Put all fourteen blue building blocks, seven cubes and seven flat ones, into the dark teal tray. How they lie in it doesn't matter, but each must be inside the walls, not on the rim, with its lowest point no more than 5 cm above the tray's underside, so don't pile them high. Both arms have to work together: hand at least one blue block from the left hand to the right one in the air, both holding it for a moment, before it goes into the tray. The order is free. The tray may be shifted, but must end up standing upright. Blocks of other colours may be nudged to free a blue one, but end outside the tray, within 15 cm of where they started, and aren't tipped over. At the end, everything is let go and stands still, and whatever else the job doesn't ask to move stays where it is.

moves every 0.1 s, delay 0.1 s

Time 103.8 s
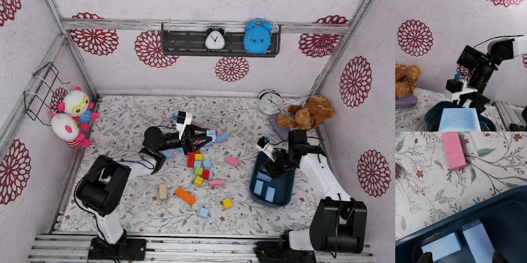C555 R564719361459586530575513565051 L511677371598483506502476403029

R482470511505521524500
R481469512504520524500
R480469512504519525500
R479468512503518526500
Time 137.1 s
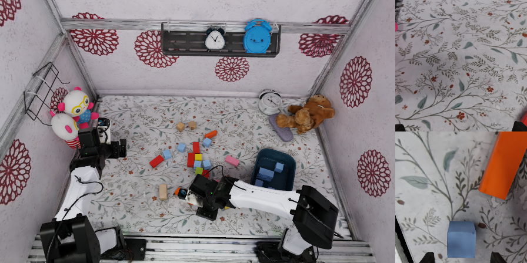C555 R504734324476597507528500596048 L415707383502565576600500498089

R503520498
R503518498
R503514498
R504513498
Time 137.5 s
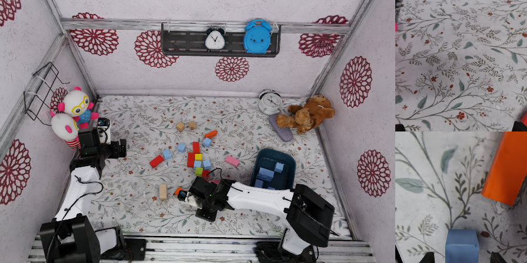C555 R504738324476597507528500596048 L415707383502565576600500498089

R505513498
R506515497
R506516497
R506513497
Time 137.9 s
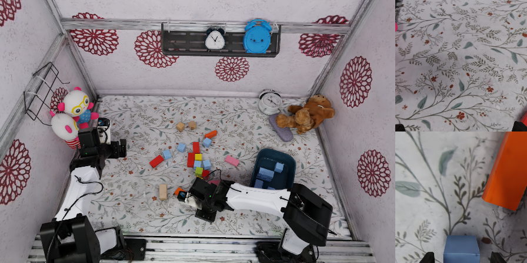C555 R503740324475597507528500596048 L415707383502565576600500498089

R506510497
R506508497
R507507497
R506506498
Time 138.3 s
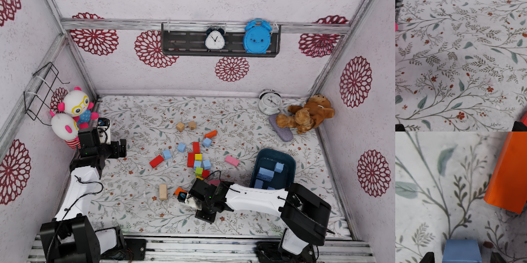C555 R504742324475597507528500596048 L415707383502565576600500498089

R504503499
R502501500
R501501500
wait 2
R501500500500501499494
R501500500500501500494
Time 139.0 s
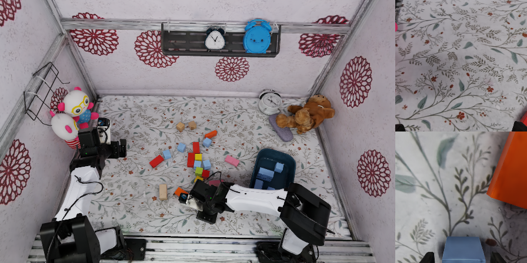C555 R505743323476597506528501596046 L415707383502565576600500498089

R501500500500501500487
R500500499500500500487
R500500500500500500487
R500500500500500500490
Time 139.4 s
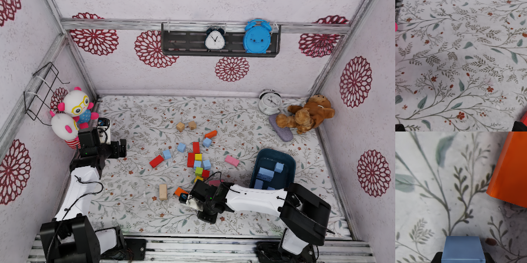C555 R505743323477597507529500596031 L415707383502565576600500498089

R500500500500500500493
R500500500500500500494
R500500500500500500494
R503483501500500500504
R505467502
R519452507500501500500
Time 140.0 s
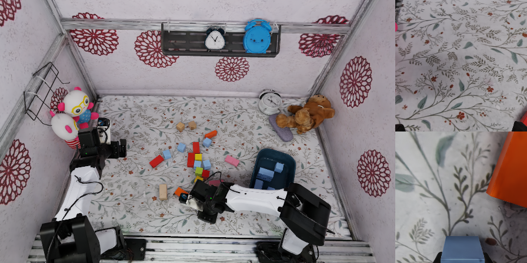C555 R506743323478597506529501596029 L415707383502565576600500498089

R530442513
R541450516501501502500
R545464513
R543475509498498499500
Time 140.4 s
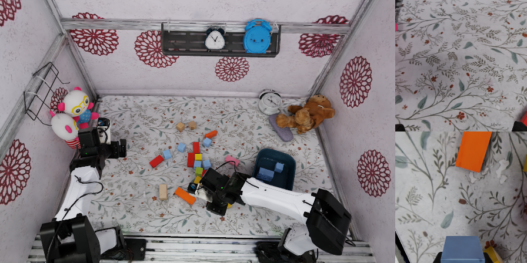C555 R514728328477597509533499594029 L415707383502565576600500498089

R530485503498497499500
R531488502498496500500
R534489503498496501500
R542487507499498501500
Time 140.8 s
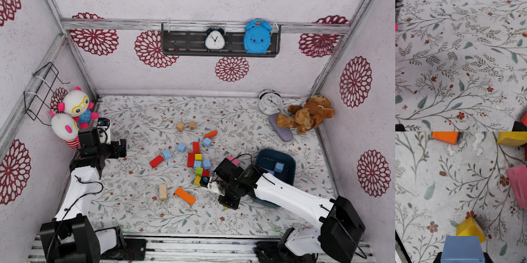C555 R527724331478597508535500594029 L415707383502565576600500498089

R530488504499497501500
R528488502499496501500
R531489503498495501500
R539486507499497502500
